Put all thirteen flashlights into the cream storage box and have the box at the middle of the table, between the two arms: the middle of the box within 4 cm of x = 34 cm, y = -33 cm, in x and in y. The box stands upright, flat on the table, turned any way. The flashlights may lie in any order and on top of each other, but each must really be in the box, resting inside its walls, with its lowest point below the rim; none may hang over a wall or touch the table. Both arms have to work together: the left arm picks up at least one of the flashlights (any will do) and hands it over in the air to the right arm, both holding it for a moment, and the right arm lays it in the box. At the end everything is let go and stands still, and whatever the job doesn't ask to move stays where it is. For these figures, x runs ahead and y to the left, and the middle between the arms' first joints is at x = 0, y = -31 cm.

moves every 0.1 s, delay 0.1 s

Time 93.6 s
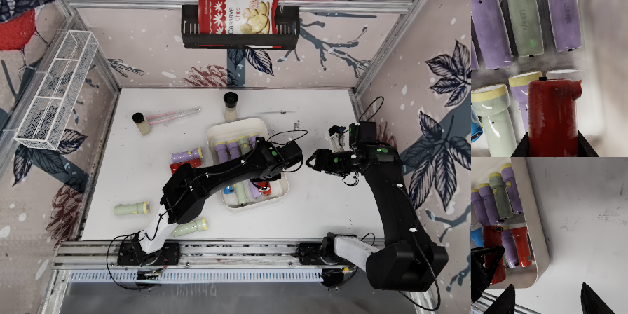C563 R569687339459586532590543501060 L527710339495596529599500515038

L499521503504490502490
L495516501503495504490
L494512500503497506490
L493510499502498506514
L494508500502498506507
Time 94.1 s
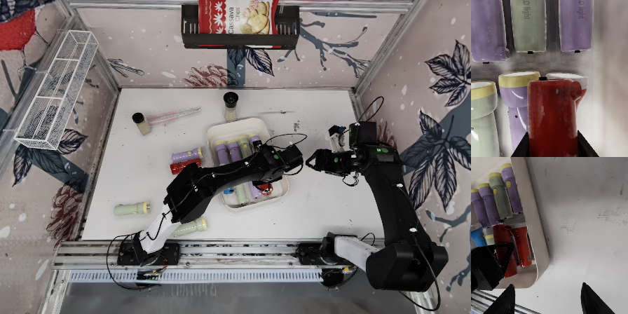C563 R569687339459586532590543501060 L528715339495596529597497525038

L494508500502498506505
L494508500502499506500
L494508500502499506500
L495507499502499506500
L497505498501499504500
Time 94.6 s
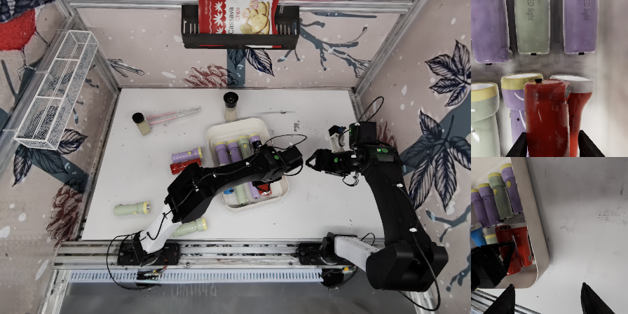C563 R569687339459586532590543501060 L527716340493595530597499526045

L498501498
L500497500
L500496501
L501497501
L501498501
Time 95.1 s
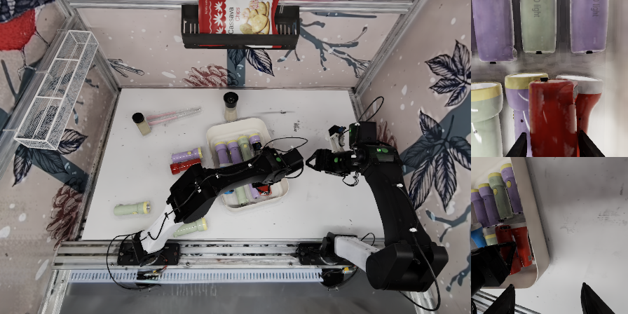C563 R569687339459586532590543501060 L527717339489595530596502527045

hold
hold
hold
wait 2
L499492499
L498484499500501501500
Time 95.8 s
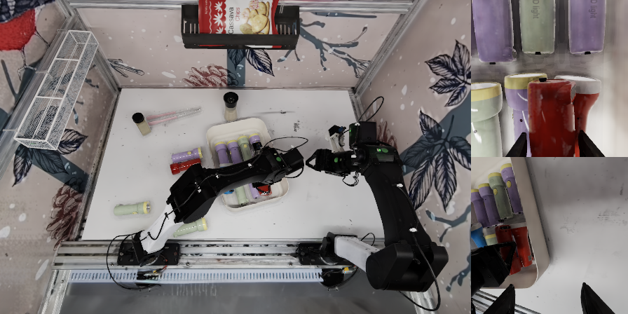C563 R569687339459586532590543501060 L527717339489595531596502527045

L494464495498504501500
L490448491497507502500
L476454477494523500500
L465462463491538497500
L447478450489550498516
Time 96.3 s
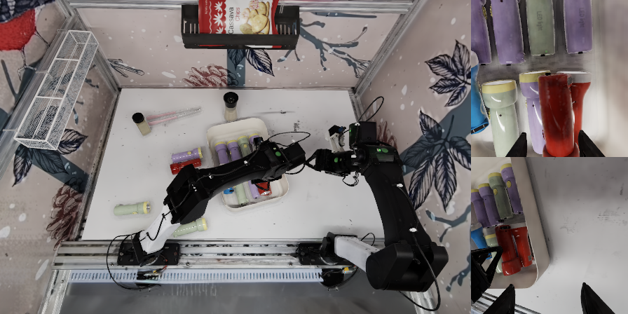C563 R569687339459586532590543501060 L523706336490595529598506517045

L447488449489557497516
L445500450490560498509
L444506451490562498500
L444507449492563497500
L443507448492563495500
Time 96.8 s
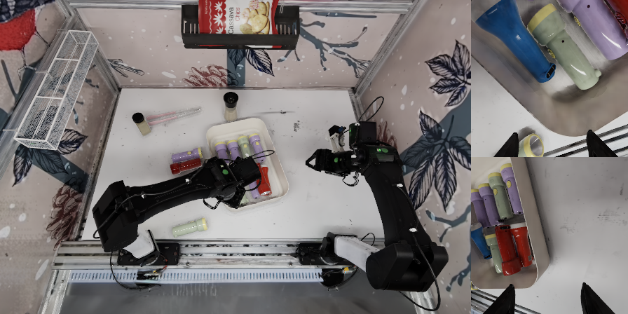C563 R569687339459586532590543501060 L494704314500599516588507452059

L446509451494559494500
L448511453496555494500
L458515462498545495500
L465516468499537496500
L479515479499525497500
